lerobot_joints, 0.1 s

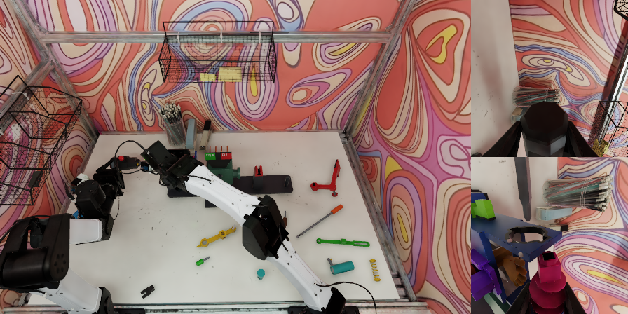R joints 54 141 141 -48 40 -54, 446 115 187, 82 2 -57, 57 1 82, 31. L joints 7 93 29 59 6 -89, 434 347 161, 100 4 -9, 9 0 100, 46. Camera -129 -56 880, 64 0 -77, -1 -100 0
{"right_j1.pos": 53.9, "right_j2.pos": 141.1, "right_j3.pos": 140.5, "right_j4.pos": -48.4, "right_j5.pos": 40.2, "right_j6.pos": -53.8, "right_grip.pos": 33, "left_j1.pos": 7.5, "left_j2.pos": 93.1, "left_j3.pos": 29.0, "left_j4.pos": 59.4, "left_j5.pos": 5.5, "left_j6.pos": -88.7, "left_grip.pos": 50}

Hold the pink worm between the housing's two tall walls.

{"right_j1.pos": 53.5, "right_j2.pos": 142.9, "right_j3.pos": 139.7, "right_j4.pos": -47.8, "right_j5.pos": 39.0, "right_j6.pos": -53.1, "right_grip.pos": 20, "left_j1.pos": 7.5, "left_j2.pos": 93.1, "left_j3.pos": 29.0, "left_j4.pos": 59.4, "left_j5.pos": 5.5, "left_j6.pos": -88.7, "left_grip.pos": 34}
